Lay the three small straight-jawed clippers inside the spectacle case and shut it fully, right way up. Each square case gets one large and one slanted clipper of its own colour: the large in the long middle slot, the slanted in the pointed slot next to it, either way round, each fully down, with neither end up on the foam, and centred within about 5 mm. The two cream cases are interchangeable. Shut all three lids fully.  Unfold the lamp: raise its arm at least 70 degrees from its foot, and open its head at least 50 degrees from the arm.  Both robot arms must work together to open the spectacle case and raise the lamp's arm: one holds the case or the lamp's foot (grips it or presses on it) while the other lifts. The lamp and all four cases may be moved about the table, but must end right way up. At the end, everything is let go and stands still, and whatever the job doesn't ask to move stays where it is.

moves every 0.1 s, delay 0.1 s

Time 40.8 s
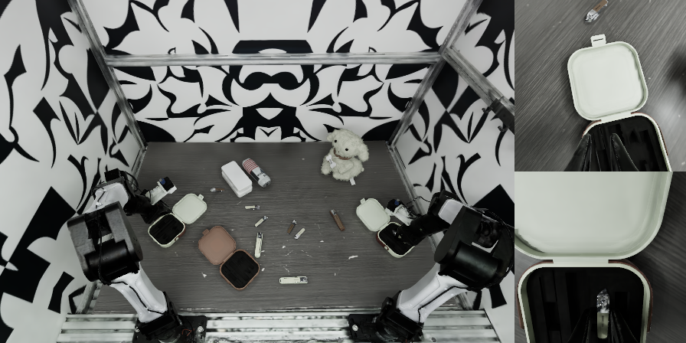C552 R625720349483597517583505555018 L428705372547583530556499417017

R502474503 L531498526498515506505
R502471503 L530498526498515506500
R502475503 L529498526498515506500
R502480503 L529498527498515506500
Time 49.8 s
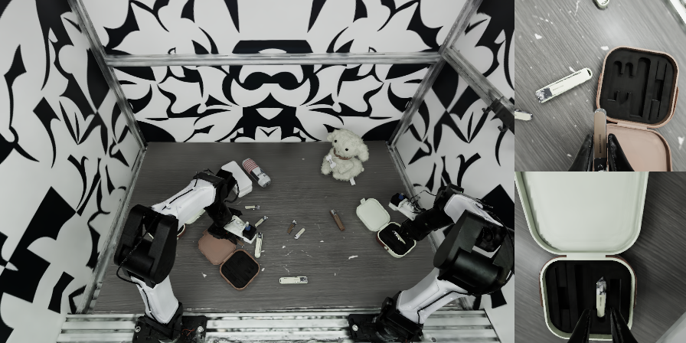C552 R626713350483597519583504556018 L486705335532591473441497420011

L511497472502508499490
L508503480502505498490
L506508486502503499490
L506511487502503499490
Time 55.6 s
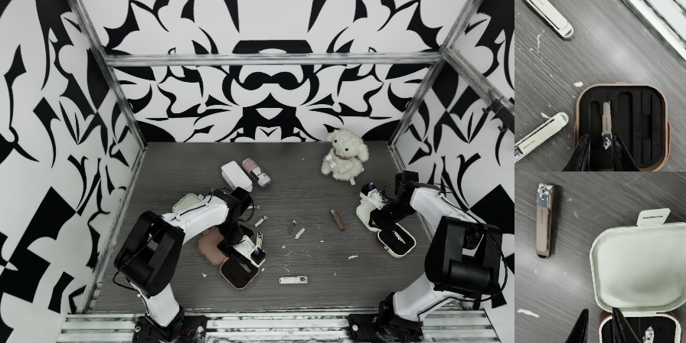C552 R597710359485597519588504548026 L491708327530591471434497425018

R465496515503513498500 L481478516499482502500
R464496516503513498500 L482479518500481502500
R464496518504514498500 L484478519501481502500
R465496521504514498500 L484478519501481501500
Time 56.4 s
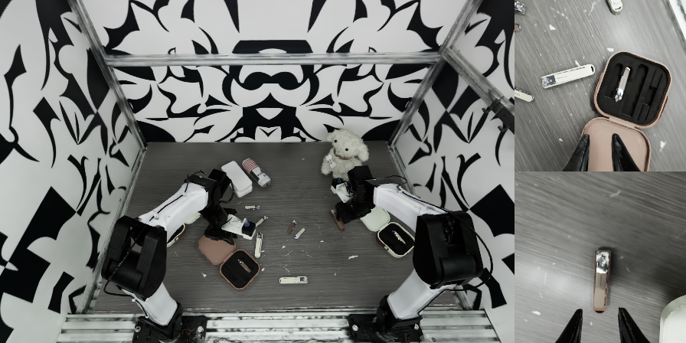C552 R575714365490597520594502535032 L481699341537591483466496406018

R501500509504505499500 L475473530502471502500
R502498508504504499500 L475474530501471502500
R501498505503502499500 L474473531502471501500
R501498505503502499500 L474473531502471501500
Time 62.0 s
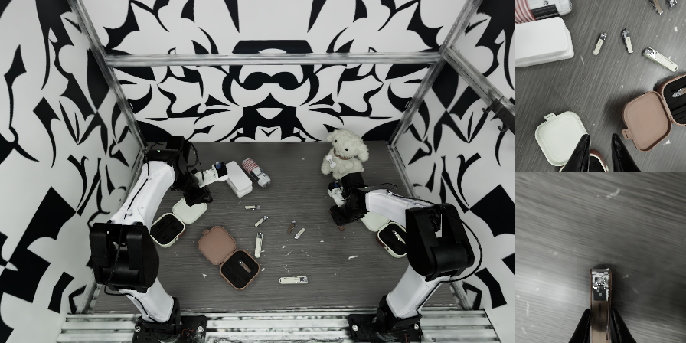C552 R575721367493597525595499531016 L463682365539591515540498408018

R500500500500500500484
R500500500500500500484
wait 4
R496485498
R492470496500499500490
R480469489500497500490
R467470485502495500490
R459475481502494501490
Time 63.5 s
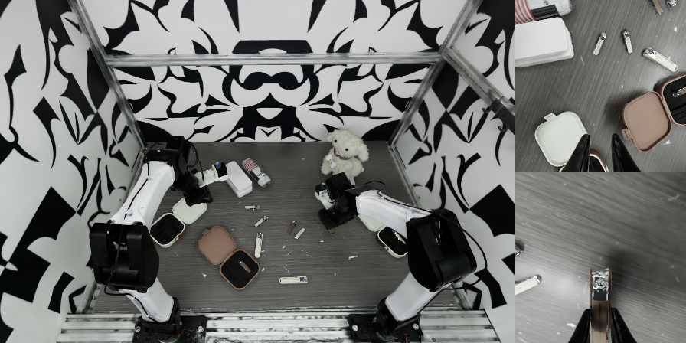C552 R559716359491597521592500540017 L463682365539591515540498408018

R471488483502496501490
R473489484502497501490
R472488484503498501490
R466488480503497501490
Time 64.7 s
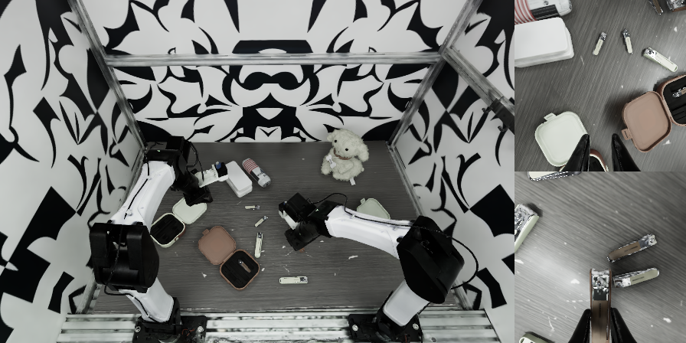C552 R529714341487597520583500555017 L463682365539591515540498408018

R468492488502497501490
R470491488502498501490
R469491488502498500490
R461491485502496500490
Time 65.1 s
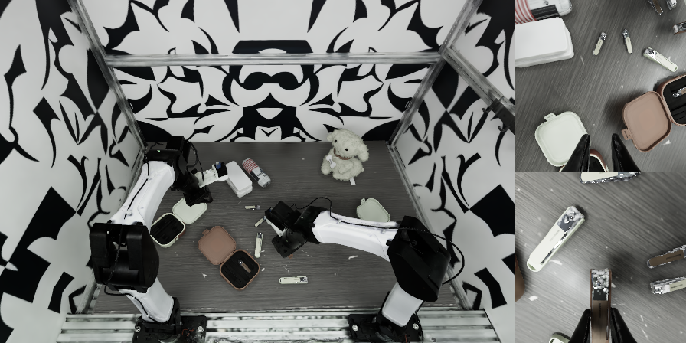C552 R520714336486597520581500558017 L463682365539591515540498408018

R468491487502497501490
R471492487502497501490
R470492487502497500490
R461491484502496500490
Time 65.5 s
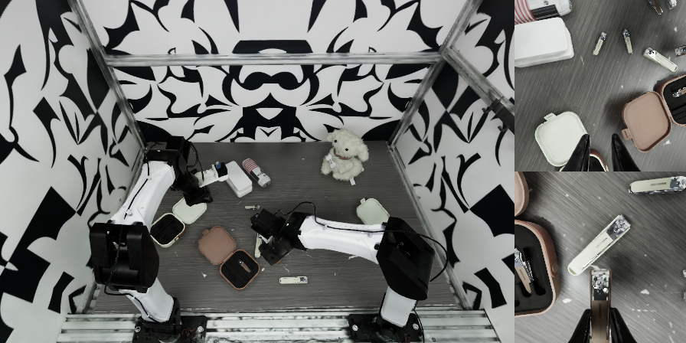C552 R508713330485597519577500564017 L463682365539591515540498408018

R469492487502497501490
R472492486501497501490
R474492488501497500490
R470492488502497500490
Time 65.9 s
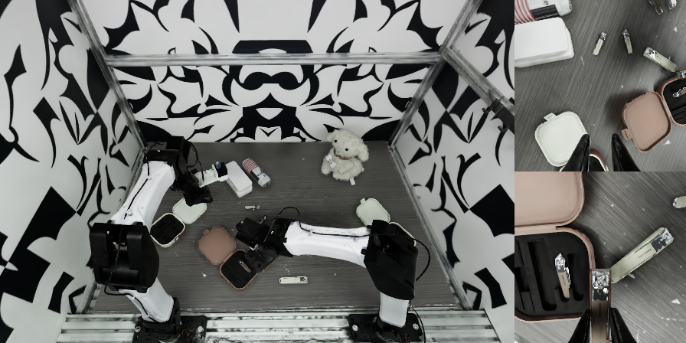C552 R498713325484597518574500567017 L463682365539591515540498408018

R472492487502497500490
R480493489502498500490
R486495493
R488498496502499500490
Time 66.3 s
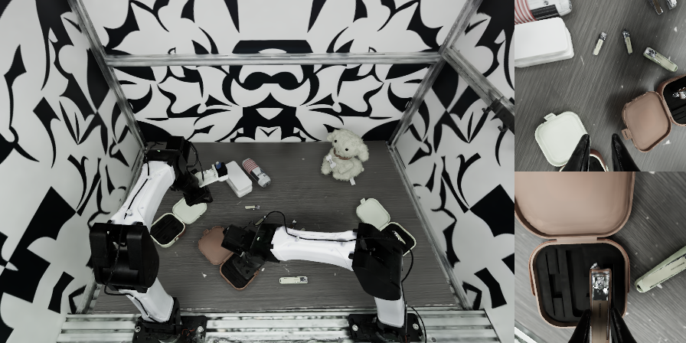C552 R492713321483597518572500570017 L463682365539591515540498408018

R489500497
R489500497
R489498497502499501490
R488497498
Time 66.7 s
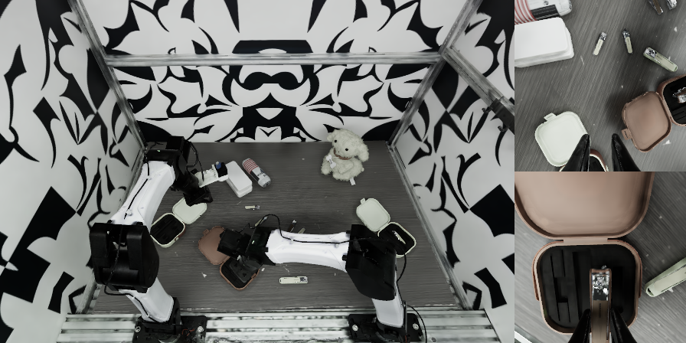C552 R491716320485597517571499570017 L463682365539591515540498408018

R486496498502499502490
R488496500502499502490
R489494500502499503490
R492493501502499503490
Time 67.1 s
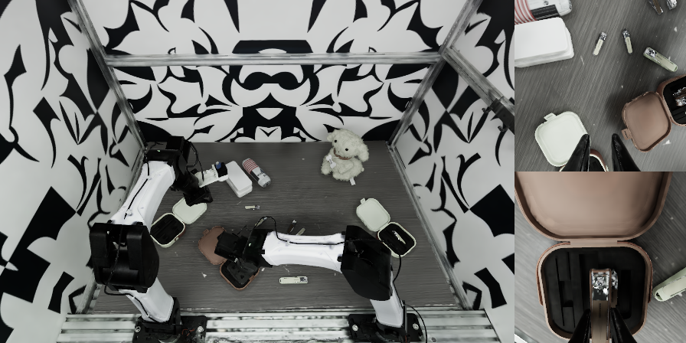C552 R489717320485597517571499571017 L463682365539591515540498408018

R492492501502499503490
R492492501502499503490
R493492501502499502490
R493492501502500502490
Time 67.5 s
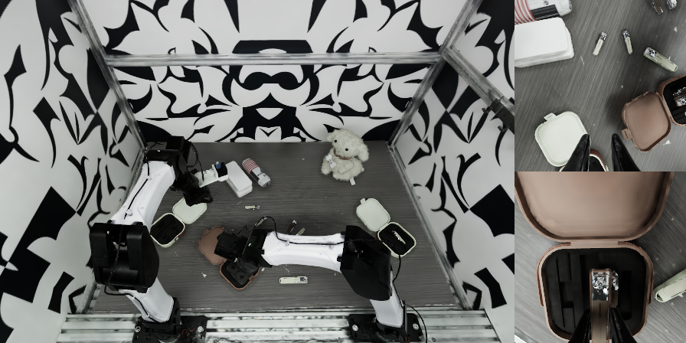C552 R489716320484597517570499571017 L463682365539591515540498408018

R494493501
R497497500
R500499500
hold
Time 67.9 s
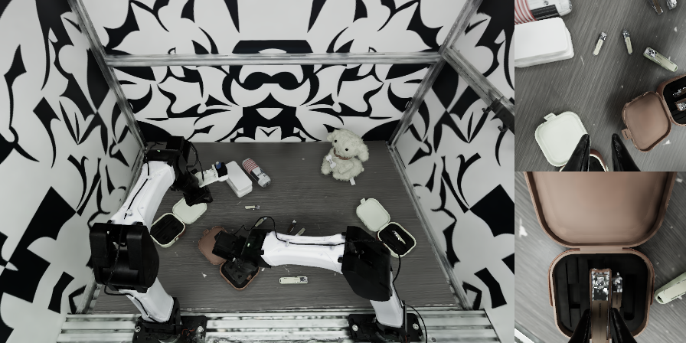C552 R487715320483597518570499571017 L463682365539591515540498408018

hold
hold
R498502500
R496504500
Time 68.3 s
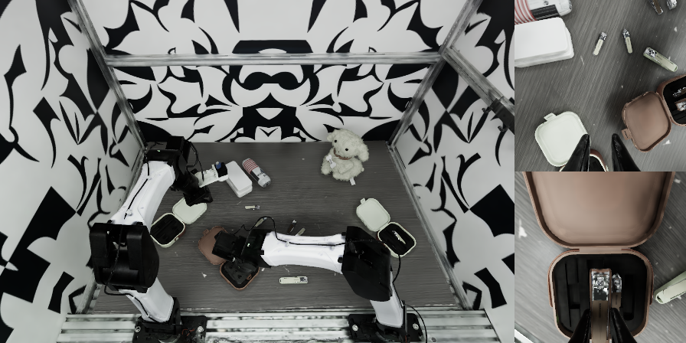C552 R487715320482597519571499571017 L463682365539591515540498408018

R494506500
R496507499
R499506499
R500504500
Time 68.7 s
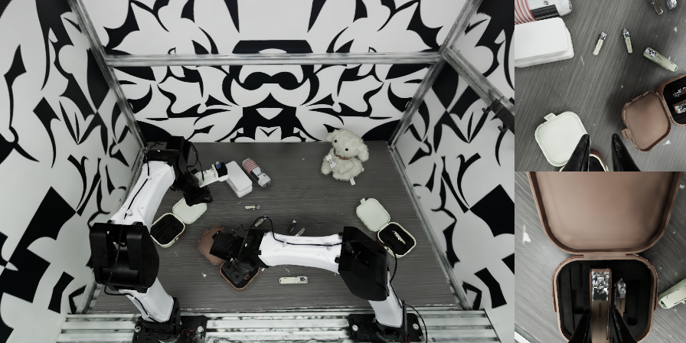C552 R485715320482597519571499571017 L463682365539591515540498408018

R500503500
R501503500
R501503500
R501504500
R501503500
hold
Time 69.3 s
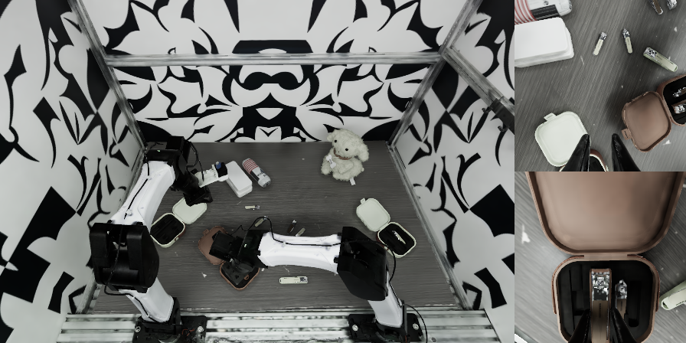C552 R485716320483597519571499571017 L463682365539591515540498408018

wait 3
R501502500
R501505500500499499490
R501507500
R501509500
R500510500
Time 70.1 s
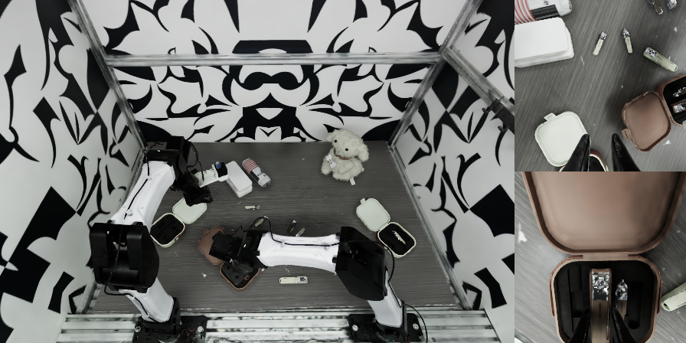C552 R486717320484597518571499571017 L463682365539591515540498408018

R500510500500499499490
R501508500
R501507500
R501504500
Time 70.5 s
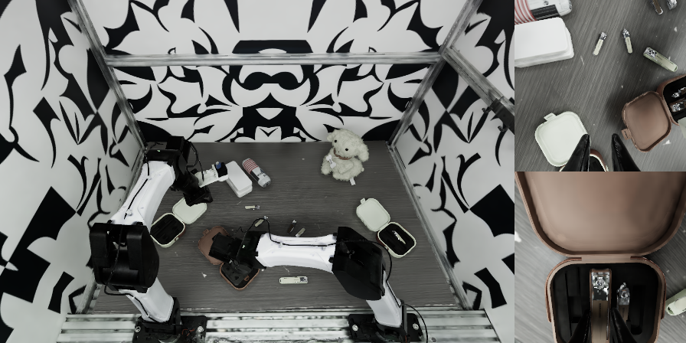C552 R485719320484597518571498571017 L463682365539591515540498408018

R501504500
R501504500
R501504500
R501504500
R502504499
R502504499
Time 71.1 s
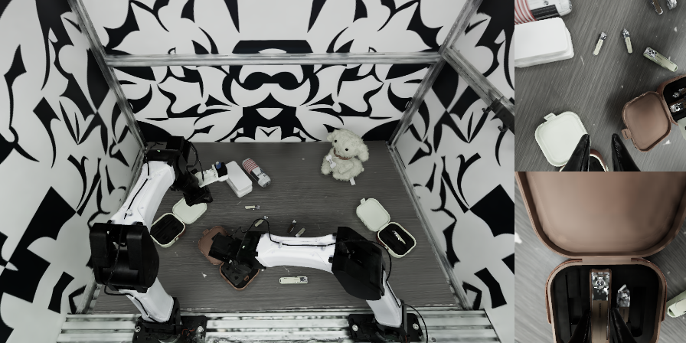C552 R485719320484597518570498571017 L463682365539591515540498408018

R502503499
hold
hold
hold
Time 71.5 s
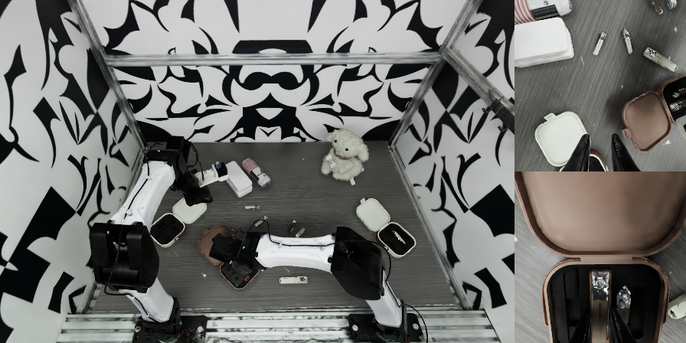C552 R486720320484597518570498571017 L463682365539591515540498408018

hold
R500499500500500500514
R500499500500500500507
R500499500500500500505
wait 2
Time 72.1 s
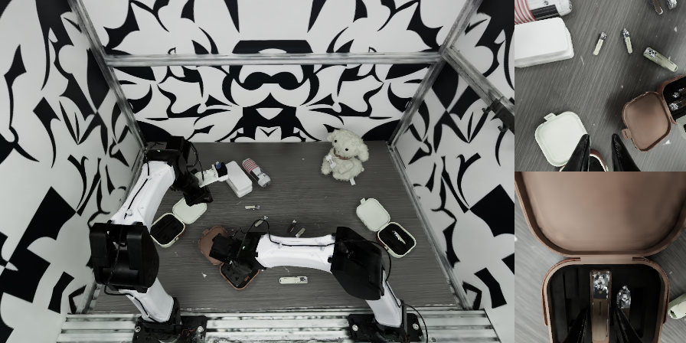C552 R486720320484597518570498571023 L463682365539591515540498408018

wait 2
R500488500
R500477500
R502464502
R503454504
R518458508501501502500
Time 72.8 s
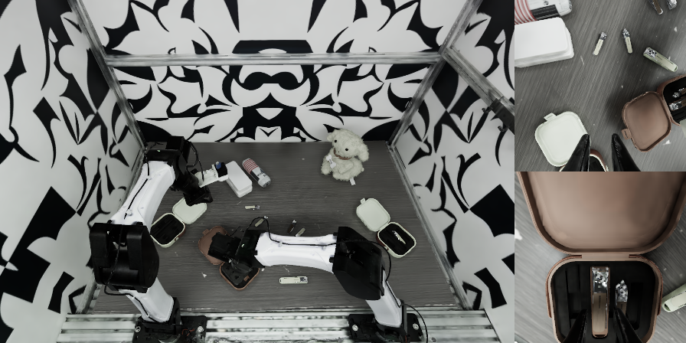C552 R485716320486597518570497572023 L463682365539591515540498408018

R532462512502501504500
R541469514502501504500
R544476518503501505500
R539480518503500506500
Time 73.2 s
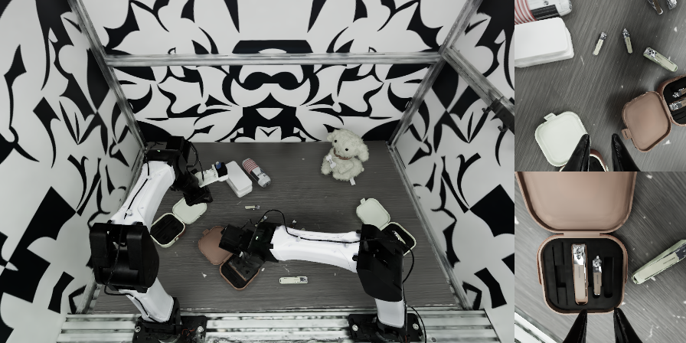C552 R499708323486597519570496571023 L463682365539591515540498408018

R537482517503499507500
R535480517504499508500 L511504500499498501500
R534480517504499509500 L522508500499497502500
R534480516504498508500 L530512500498495503500
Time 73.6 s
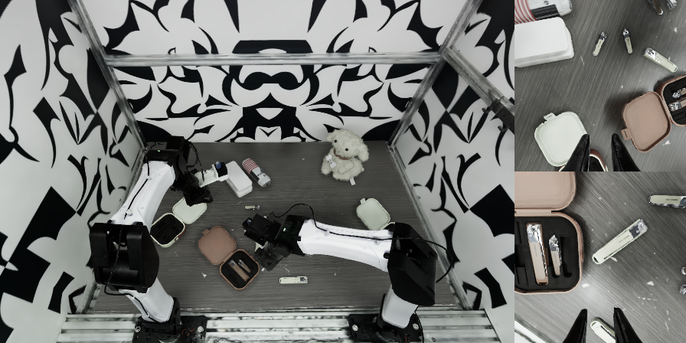C552 R513705328483596522571496570023 L466682365539591514540497408018

R533481516504498508500 L534521501498494505500
R533482515503498508500 L533528502497491506500
R533484514503498508500 L532534504497489506500
R522486510503497507500 L522530506498490505500
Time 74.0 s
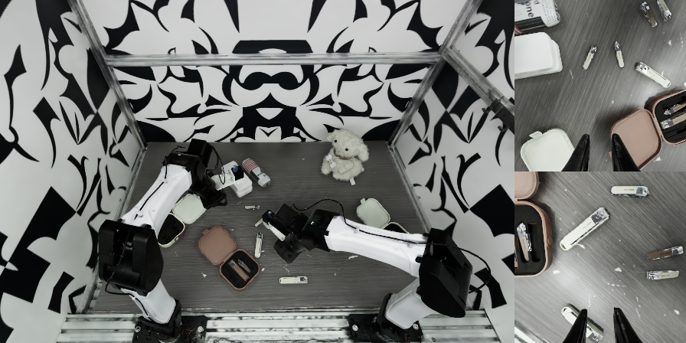C552 R525702333480595525572497569023 L477686363536592514543497410018

R521486509503497506500 L522532508498489505505
R524487510503497506500 L525533508498489506505
R532486512503497507500 L532536507498489506500
R525487510503498506500 L526532505498491505500
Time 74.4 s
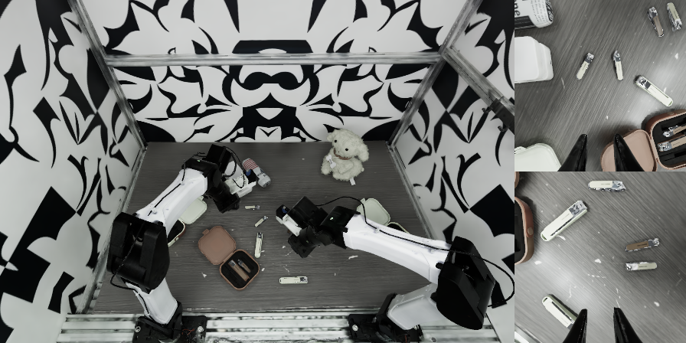C552 R537700337478594527573497569023 L488694364531594513549496413022

R523486509503497507500 L524532506498490505500
R524487508503496506500 L524532507499490506500
R528488508502496506500 L527534507499490506500
R524488508503497506500 L526529506499492505500
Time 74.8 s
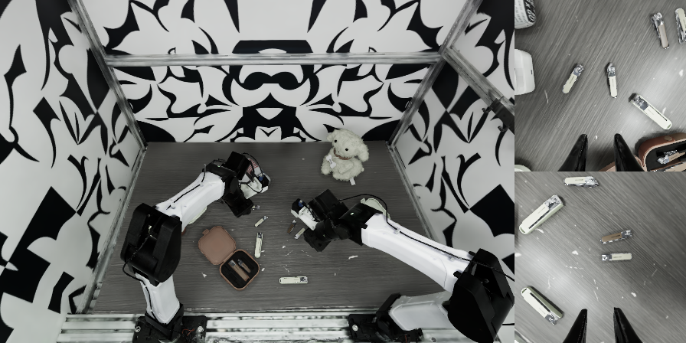C552 R545698341475592529573498569023 L495702363527596512554495416022

R511491501501496505500 L521523508501492504505
R503495496500496504500 L516518511502492503505
R498495496500496503500 L514517510503494503500
R498495496500498503500 L513517509502495503500
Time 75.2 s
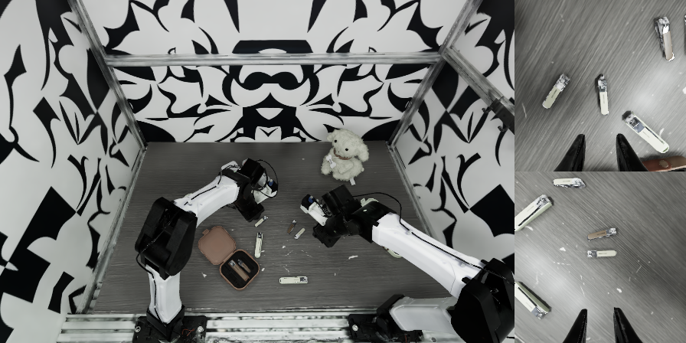C552 R548697342473592530571498570023 L500707364524596511558495419027

R499495496500499503500 L511516508502496503500
R499495496500499503500 L509514508502496503500
R499496497500499503500 L509513507502497503500
R500497498 L509513506502497503500
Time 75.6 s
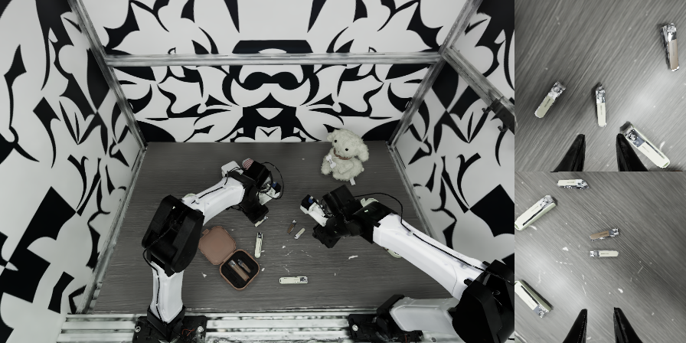C552 R547696341471591530570499571023 L503710364522597512561496421027

L509514505502497503500
L507513505502498502500
L505511505502498502500
L503509506502498502500
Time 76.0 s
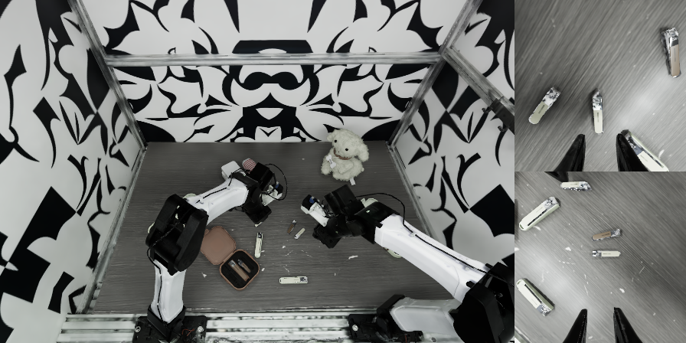C552 R547695341470591529570500571023 L504711364522597512561496421027

L502509505502499502500
L502509504501499502500
L502509504501499503500
L502508503
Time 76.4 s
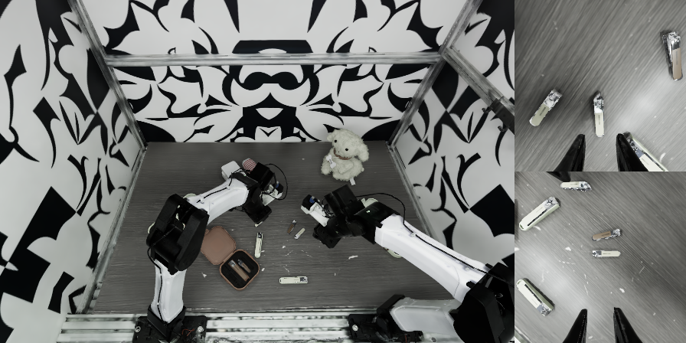C552 R548695341470591529570500571023 L505713365520597512562497422027

L502504502
L501500502
L500498502
L500498501
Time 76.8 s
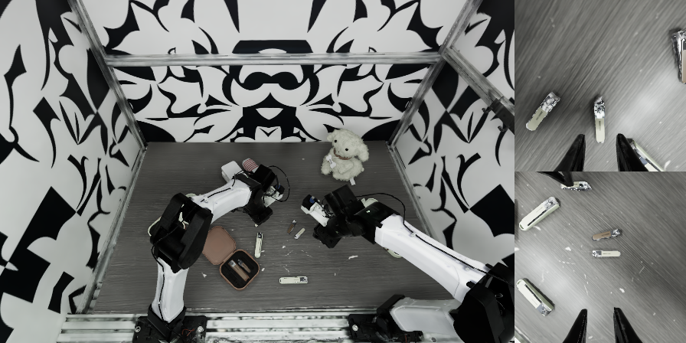C552 R548695341470591529570500571023 L505714365519597513562498422027

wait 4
L501506500
L501511500
L502514500500499500500
L502516499
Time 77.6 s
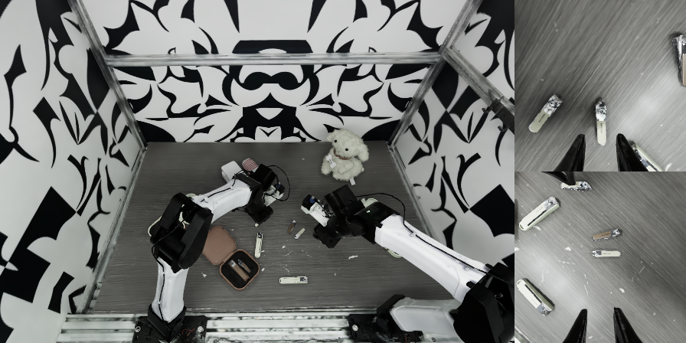C552 R548695341470591529570500571023 L506714366520597515563499422027

L500517497
L499518495
L497519494
L497519494
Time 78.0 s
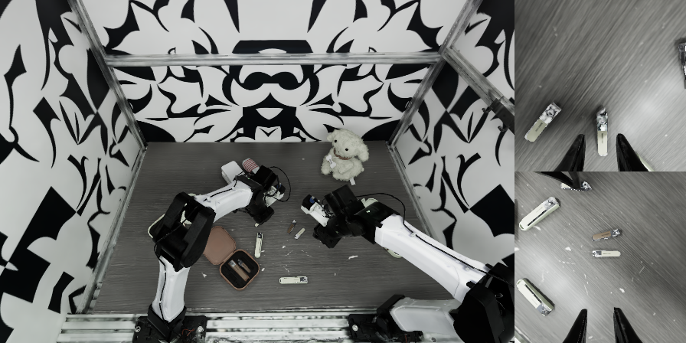C552 R548695341470591529570500571023 L506717367520597515563499423027

L497517495
L498514495
L498511495
L497510494
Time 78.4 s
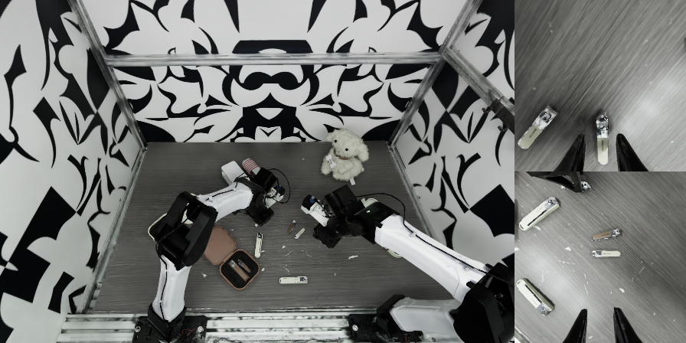C552 R548695341470591529570500571023 L507719367520597516563499423027

L497510494
L496510493
L497509494
L498506496
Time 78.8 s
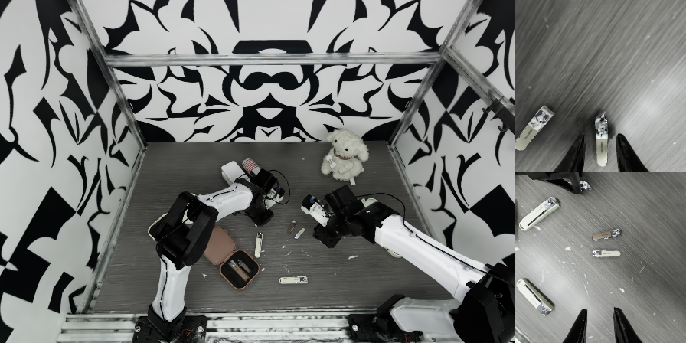C552 R548695341470591529570500571023 L506721366519597514563499423027

L500502499
hold
hold
hold
L500500500500500500474
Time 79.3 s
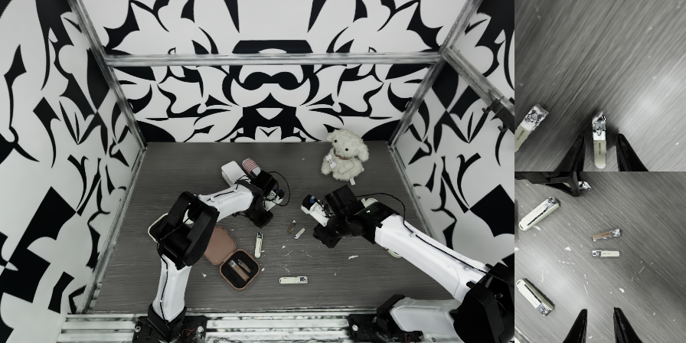C552 R548695341470591530570500571023 L506721366519597514563499423027

L500500500500500500474
L500500500500500500490
L500500500500500500490
L500500500500500500490
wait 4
L498485501
L497471502
L484461504500499500490
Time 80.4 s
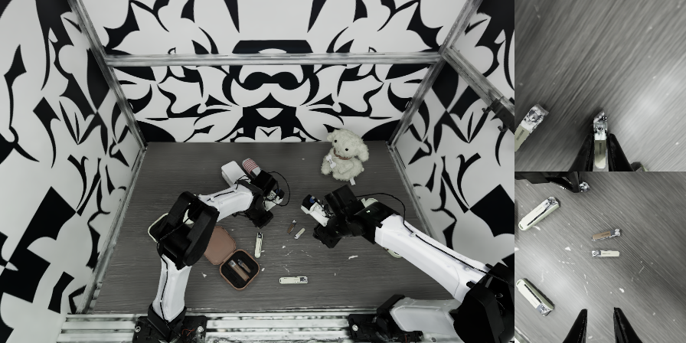C552 R548695341470591530570500571023 L505721365518598513563498423011

L472452507501498499490
L459458508502497499490
L452467510502498499490
L452479507501499499490
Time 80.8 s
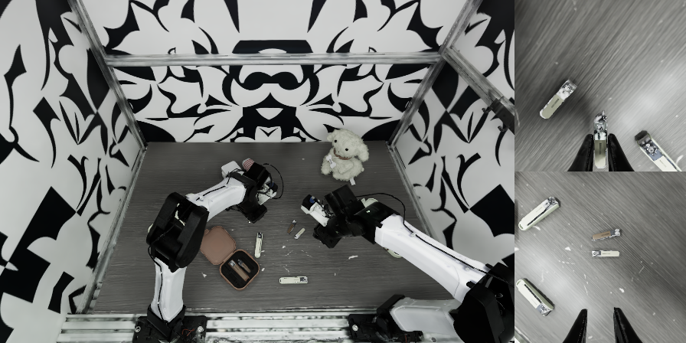C552 R548695341470591530570500571023 L496711369517597515567499426011

L453489501
L455491499499501499490
L456487501
L457484500502501498490
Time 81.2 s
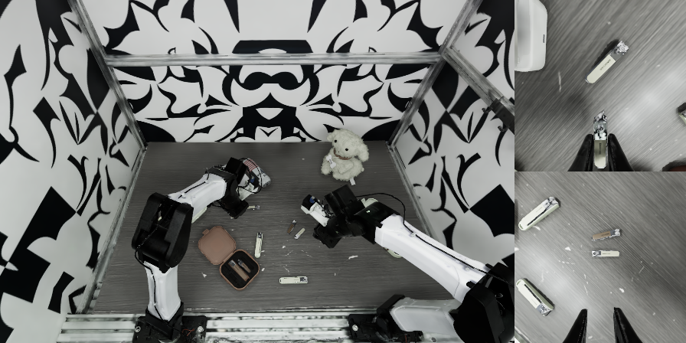C552 R548695341470591530570500571023 L480713370515598513570499429011

L457484498502502498490
L457485494502502498490
L457487492501502497490
L457487490501501497490
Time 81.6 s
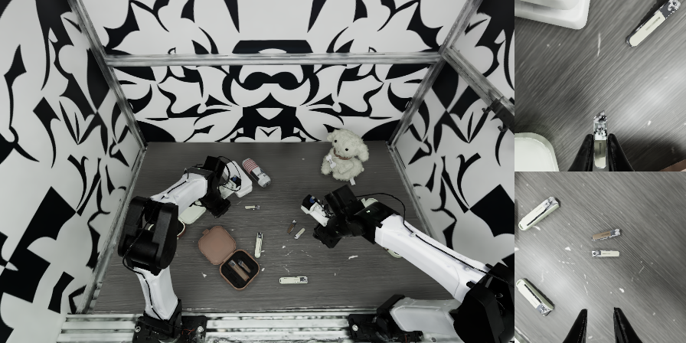C552 R548695341470591530570500571023 L463712369514598513573499432011

L458487490502501497490
L460487488502502498490
L461488486502502498490
L461488486502502497490
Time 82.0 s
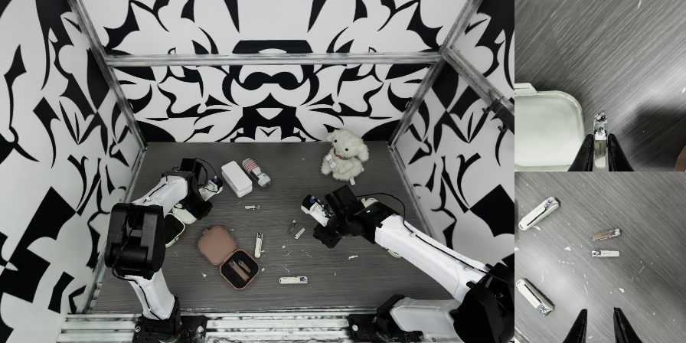C552 R548695341470591530570500571023 L449711366514598514575499434011

L462489481502502497490
L463489478503502497490
L465489476503502497490
L467489478503502497490
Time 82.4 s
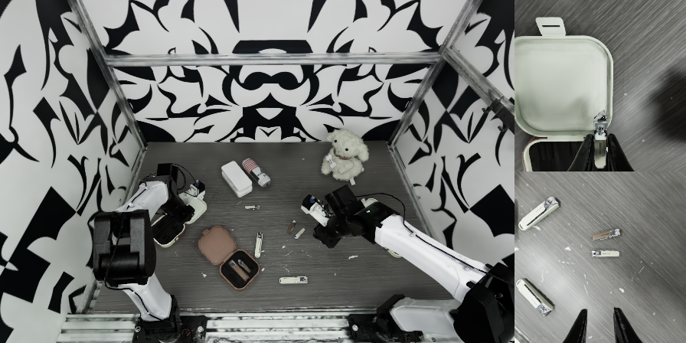C552 R548695341470591530570500571023 L436711361514598515578498437011

L471490481503502497490
L478491482503503497490
L484491484503503497490
L488491487503503497490
